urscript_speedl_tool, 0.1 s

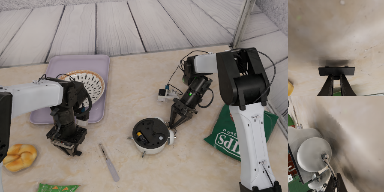R 99 697 472, -54 66 -53, 50 75 43, 5. L -234 690 367, -5 98 -21, 96 -2 -29, 11. Camera 718, 0 75 66, 100 0 0

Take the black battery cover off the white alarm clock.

speedl(in_tool([0.000, 0.000, 0.000, 0.00, 0.00, 0.00]), a=5) # right
rq_move(252) # right
speedl(in_tool([0.007, 0.000, 0.026, 0.01, 0.02, -0.01]), a=5) # left
rq_move(237) # left
